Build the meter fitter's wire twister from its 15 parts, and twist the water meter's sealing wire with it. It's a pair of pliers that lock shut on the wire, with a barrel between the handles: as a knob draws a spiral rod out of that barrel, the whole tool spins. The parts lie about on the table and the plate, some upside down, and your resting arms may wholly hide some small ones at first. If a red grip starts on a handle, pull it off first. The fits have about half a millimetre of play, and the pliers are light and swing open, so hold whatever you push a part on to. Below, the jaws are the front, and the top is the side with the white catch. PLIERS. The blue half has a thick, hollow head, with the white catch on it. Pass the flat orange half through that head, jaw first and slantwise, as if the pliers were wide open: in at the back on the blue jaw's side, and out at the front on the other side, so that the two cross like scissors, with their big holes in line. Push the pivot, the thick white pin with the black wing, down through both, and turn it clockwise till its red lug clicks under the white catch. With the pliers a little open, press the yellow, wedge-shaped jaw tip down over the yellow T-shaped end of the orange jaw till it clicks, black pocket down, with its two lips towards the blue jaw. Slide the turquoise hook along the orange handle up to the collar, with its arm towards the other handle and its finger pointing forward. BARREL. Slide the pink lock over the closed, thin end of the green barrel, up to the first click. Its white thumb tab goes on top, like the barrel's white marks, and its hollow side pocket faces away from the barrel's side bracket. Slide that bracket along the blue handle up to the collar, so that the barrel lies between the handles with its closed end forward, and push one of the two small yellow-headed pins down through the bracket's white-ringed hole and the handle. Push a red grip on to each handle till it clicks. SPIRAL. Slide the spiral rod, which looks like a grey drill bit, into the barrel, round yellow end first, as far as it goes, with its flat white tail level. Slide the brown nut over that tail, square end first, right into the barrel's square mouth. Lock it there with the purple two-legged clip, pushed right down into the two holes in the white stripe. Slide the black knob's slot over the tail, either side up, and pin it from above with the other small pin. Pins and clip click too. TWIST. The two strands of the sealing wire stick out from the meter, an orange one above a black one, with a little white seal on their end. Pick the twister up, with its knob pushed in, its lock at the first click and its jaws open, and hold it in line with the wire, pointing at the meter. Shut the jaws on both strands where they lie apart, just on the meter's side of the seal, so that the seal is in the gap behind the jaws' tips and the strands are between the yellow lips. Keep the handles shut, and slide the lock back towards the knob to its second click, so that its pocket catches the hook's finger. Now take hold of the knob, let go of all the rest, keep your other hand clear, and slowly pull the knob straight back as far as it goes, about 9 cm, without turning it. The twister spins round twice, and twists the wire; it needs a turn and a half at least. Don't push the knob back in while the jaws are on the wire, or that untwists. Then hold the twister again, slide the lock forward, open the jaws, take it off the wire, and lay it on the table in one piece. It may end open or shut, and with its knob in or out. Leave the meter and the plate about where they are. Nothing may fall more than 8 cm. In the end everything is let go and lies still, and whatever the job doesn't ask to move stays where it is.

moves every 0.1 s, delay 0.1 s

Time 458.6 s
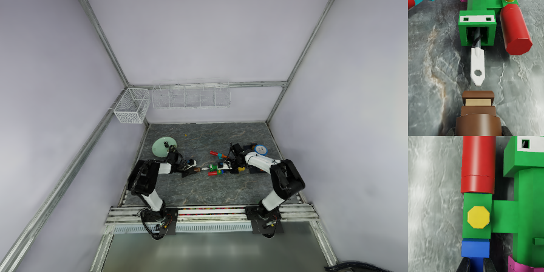C552 R535716339449586496487497599012 L483718342584553511514498401030

L499502498
L499501498
L499501498
L500501498
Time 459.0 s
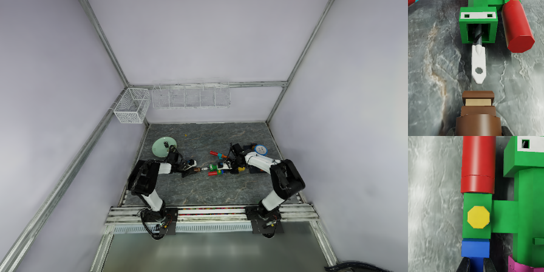C552 R535716339449586496487497599012 L483718342584553511514498401030

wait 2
L502500499499500499490
L504499499499499497490
L506500500
L507500502500499499490
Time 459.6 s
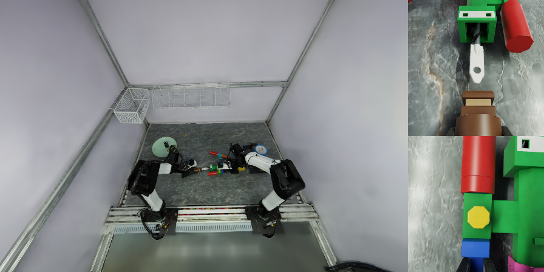C552 R535716339449586496487497599012 L484719341584553510515495401031

L507498504
L507497505
L507496507
L507496508503499499490
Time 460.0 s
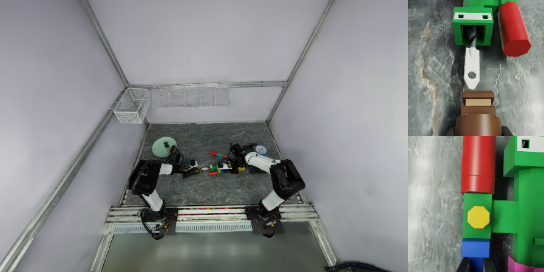C552 R535716339449586496487497599012 L486719340584553509514494401031

R499500500 L510494511504499498490
R498499500 L514492514505499498490
R498499500500500501490 L516491514504500498490
R497498499 L518488514505500498490
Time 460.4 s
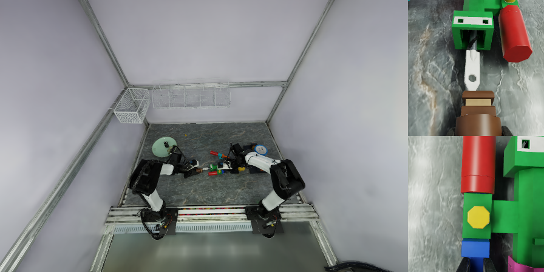C552 R536716340451587497488497599012 L488719341583554510515494401031

R495497499500499503490 L520486514505500497490
R493496499500499503490 L521485513506501496490
R491495498500498504490 L523483513506502495490
R490495498500498505490 L525482513507502495490
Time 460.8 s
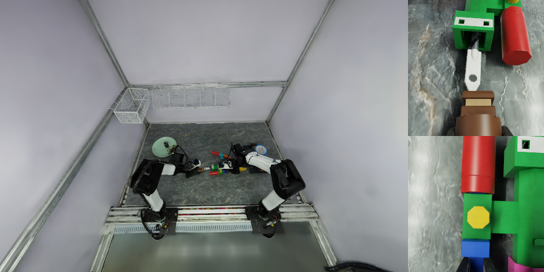C552 R538717340453588497490498599012 L490720342582556511518493402031

R489494499501497506490 L524482512507503495490
R487493499501496506490 L525482511508504494490
R485493499501496507490 L526482510508505494490
R484492498501495507490 L527482509508506493490
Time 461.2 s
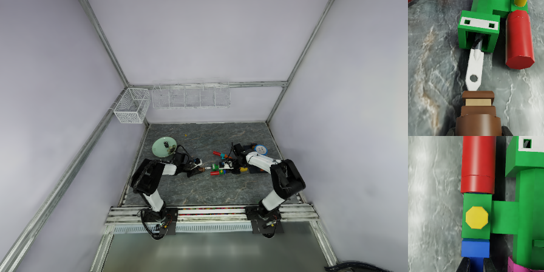C552 R539717340455589497492499600012 L492720343581557512520492402031

R484492498501495508490 L524484506508506494490
R483492498502495508490 L521487503507506494490
R483492498501495508490 L519488501506507494490
R482492497501495508490 L519489500506507494490
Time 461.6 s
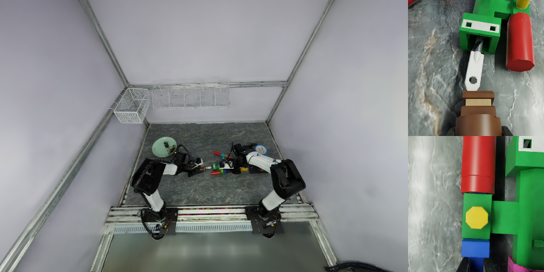C552 R540718340456590498493499600012 L493720343581557513521492403031

R482492497501494508490 L518489500506507494490
R482492497501494508490 L518489500506507494490
R482492497502494508490 L518489500506507494490
R482492497501494508490 L518489500506507494490
R482492497501494508490 L518489499506507494490
R482492497501494508490 L518489499506507494490
R482492497501494508490 L518489499506507494490
R482492497501494508490 L518489499506507494490
R482492497502494508490 L518489499506507494490
R482492497502494508490 L518489499506507494490
R482492497501494508490 L518489499506507494490
R482492497501494508490 L518489499506507494490
R482492497501494508490 L518489499506507494490
R500500500500500500490 L500500500500500500490
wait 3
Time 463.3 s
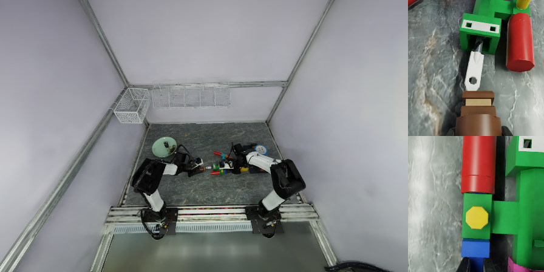C552 R540718340455590498493499600011 L493720344581557513521493403031

hold
hold
R496499498500499501490 L498499498502502500490
R494497497500498503490 L494499496503505499490
R489495496500496505490 L488498494506507499490
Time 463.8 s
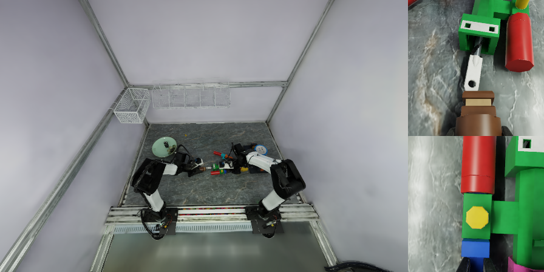C552 R540718340455590498493499600012 L493720344581557513520494402031

R485493495500494507490 L482497493506508498490
R484493495500494507490 L478496492506508498490
R486493497501495507490 L476495492506507498490
R491495499501497504490 L475495493504505498490
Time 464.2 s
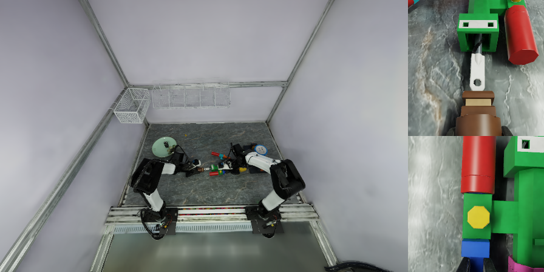C552 R536717339451587495488499599012 L488720342582556511514499401031

R496496502 L477495493503503498490
R498497502 L484495494502502498490
R499497502 L488495495
R499497502 L489494497
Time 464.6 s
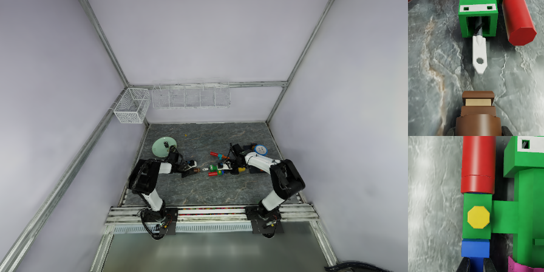C552 R535716339450587495487498599012 L482720341583555510512500401031

R499497502 L491494499
R499498502 L493494500
R499498502 L496494501
R499498502 L496494502
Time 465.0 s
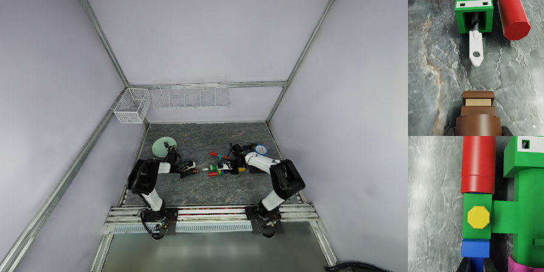C552 R535716338450586495487498599012 L481720340583555509511500401031

R499498502 L497494502
R500498502 L497494502
R500498502 L498494503
R500498502 L499494504
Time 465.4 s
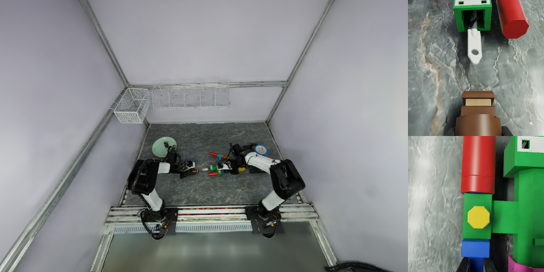C552 R535716338450586495487498599012 L480720340583555509511499401031

R499498502 L502494505503499499490
L504495506503499499490
L507496506
L510498505
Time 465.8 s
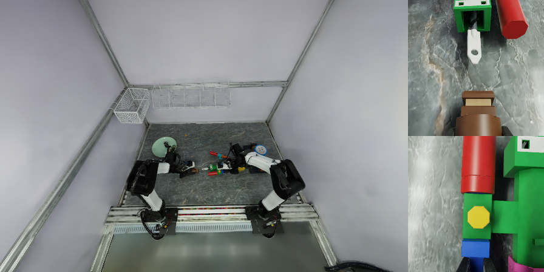C552 R534716339449586496487497599012 L480719341583555510512501401031

L509498505
L510500503
L508501502
L506501502
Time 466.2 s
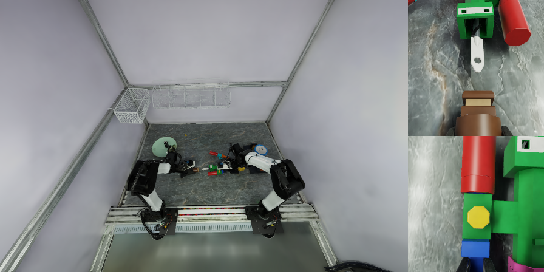C552 R534716339449586496487497599012 L482718341584553511512501401031

L504502502
L503503501
L503503501
L503503501
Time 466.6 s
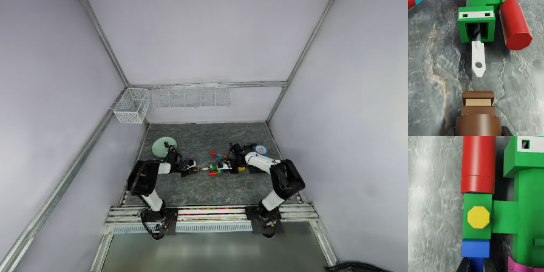C552 R534716339449586496487497599012 L483717342584553511512501401031

L502503500
L500503499
L500503499
L500502499
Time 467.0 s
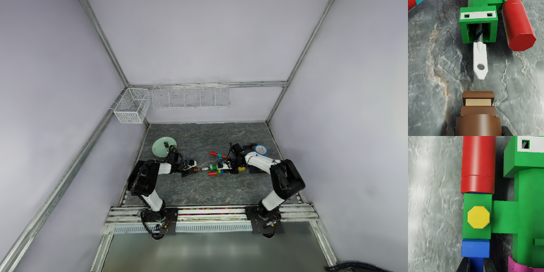C552 R534716339449586496487497599012 L483718342583554512513502401031

hold
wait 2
L500502498497500499490
L500502497496500498490
L500504496495500498490
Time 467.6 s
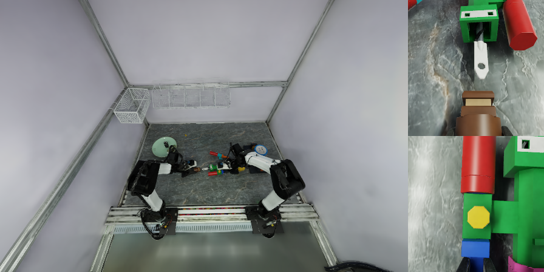C552 R535716339449586496487497599012 L483718342583554512513502401031

L500505494494499497490
L500504494494499497490
L501502496496500497490
L501500499497501497490
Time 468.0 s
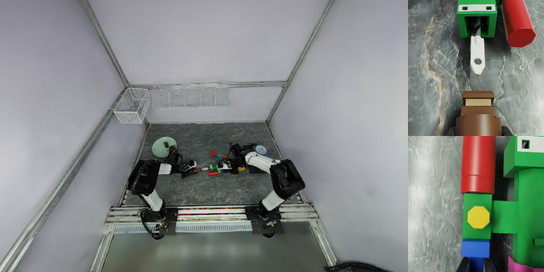C552 R535716339449586496487497599012 L483719341583554511515498401031

L501499499498501498490
L501499499498501498490
L501498499
L501498499
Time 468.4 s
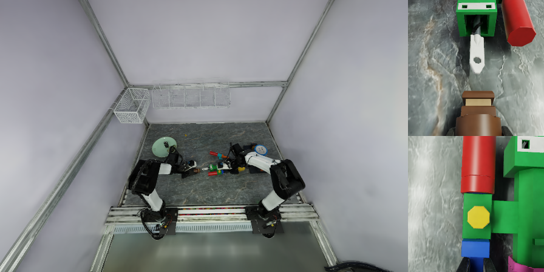C552 R535716339449586496487497599012 L483720341583554511515497401031

L501498500
L501498501
L501498502
L500498502
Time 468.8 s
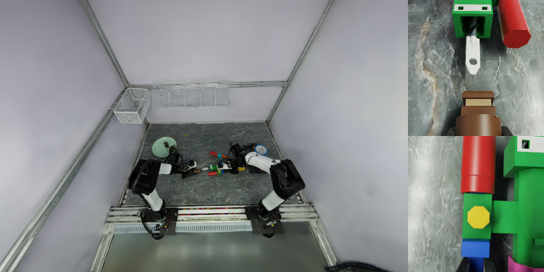C552 R535716339449586496487497599012 L483720340584553509514495401031

hold
hold
hold
L502500502
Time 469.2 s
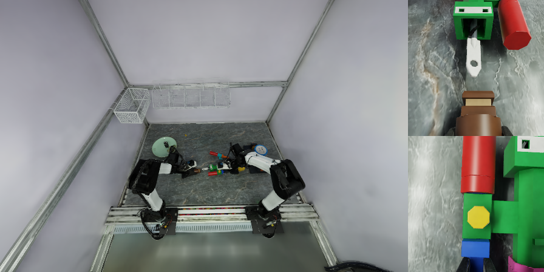C552 R535716339449586496487497599012 L484719340584553509514495401031

L503500503501499499490
L504500503
L504500502
L503500501
L503501499
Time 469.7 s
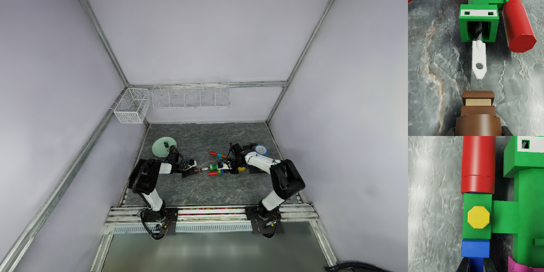C552 R535716339449586496487497599012 L484719342585552510515496401031

L502502499
L502502498
L501502498
L501502498
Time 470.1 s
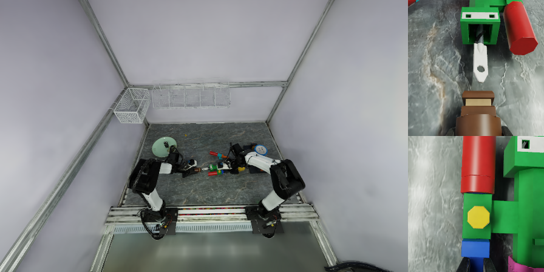C552 R535716339449586496487497599012 L485719342585552511515496401031

L500503497
L499503497
L499503498
hold
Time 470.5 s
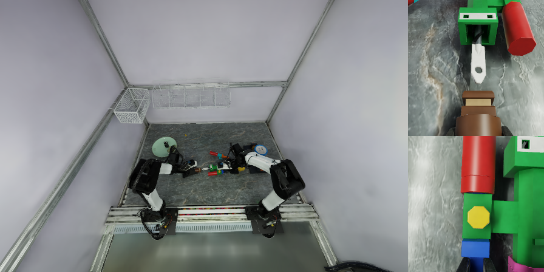C552 R535716339449586496487497599012 L485719341585552510515496401031

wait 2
L501500501
L503500502501500501490
L505499502
L505500503
L504500505
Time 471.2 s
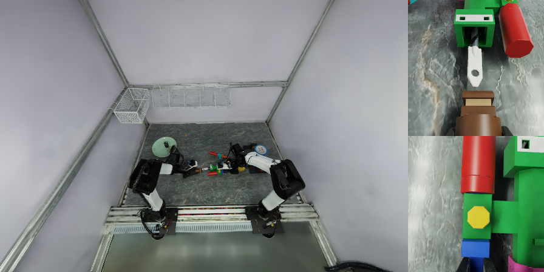C552 R535716339449586496487497599012 L486719341585552509513496401031

L504500506
L504499507
L505498508
L506497509
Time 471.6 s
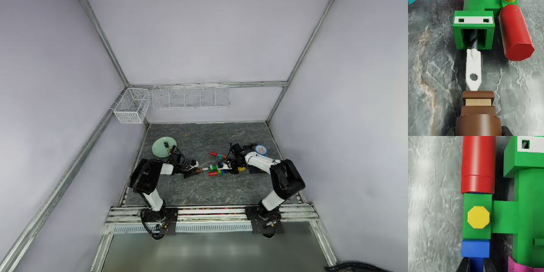C552 R535716339450586495487498599012 L487719341585552509514495401031

L507496510503499501490
L508495510504499500490
R498500501 L509493511504500500490
R498499501 L507495508504500500490
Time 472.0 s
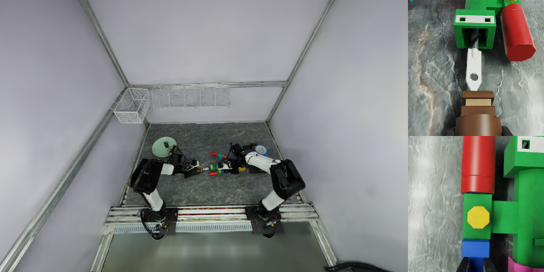C552 R536716339451587495488498599012 L488720341584553510515494401031

R497499500 L505497505503501500490
R497499500 L505498504
R497499500 L505498503
R497499500 L505498504
R497499500 L505498504
R497499500 L505498503
R497499500 L505498503
R497499500 L504498503
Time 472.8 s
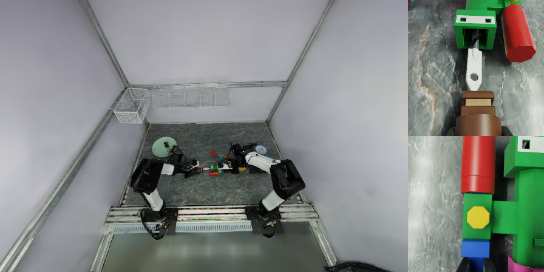C552 R536716339451587496488498599012 L488720341584553510515495401031

R497499500 L504498503
R497499500 L504498503
R497499499 L504498503
R497499499 L504498503
R497499499 L504498503
R497499499 L504498503
R497499499 L504498503
R497499499 L504498503
R497499499 L504498503
R497499499 L501498501501501501490
R497499500 L498498499
R498499500 L494497497500501502490
R498499500 L489496495
R498499499 L490496495
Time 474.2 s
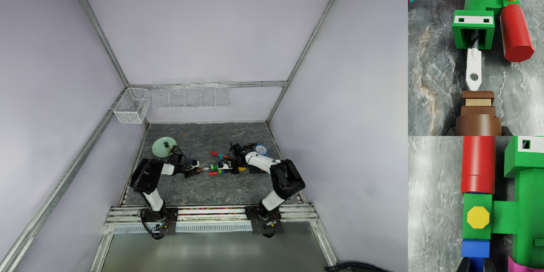C552 R535716340451587496487497599012 L488720341584553510514496401031

R499499498 L488494497500501501490
L488492499
R502501498 L489491500501501500490
R507503499499502497490 L489490502
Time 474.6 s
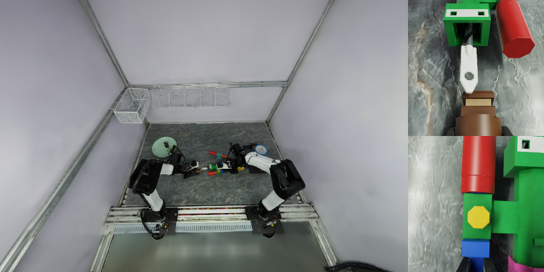C552 R532715339446584496485495599012 L486720340583554508512496401031

R510505499499503495490 L490488505502501499490
R510505499499503495490 L491488506
R509505499499502495490 L493488506
R509505498499502495490 L495489504
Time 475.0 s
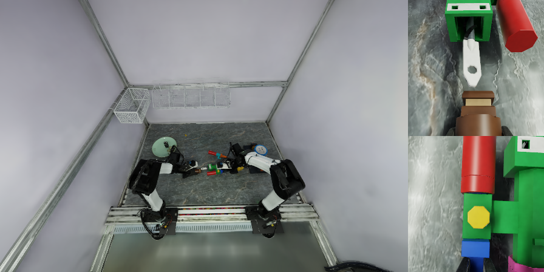C552 R533715339446584495485496599012 L485719340583555508511497401031

R507504498499502496490 L496489503
R506503499499502497490 L498489504501499497490
R504502499 L499489505501499497490
R502501500 L501489505501499498490
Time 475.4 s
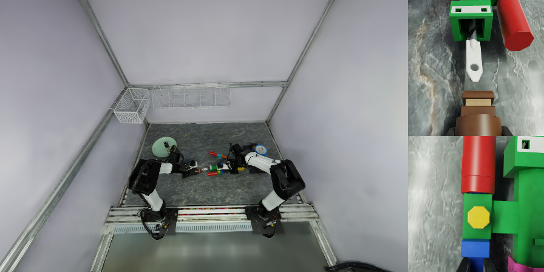C552 R534715339449586495486497599012 L485719340583555507511497401031

L502490505
L502490505
L500490506502499498490
L500490506502499498490
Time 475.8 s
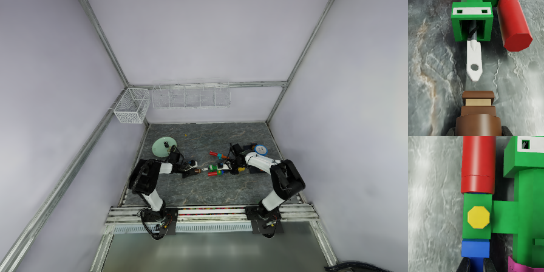C552 R534716339449586496486497599012 L485719340583555508512496401031

L500490506502499498490
L500490506502499498490
L500491505502499498490
L500494503
L500497501
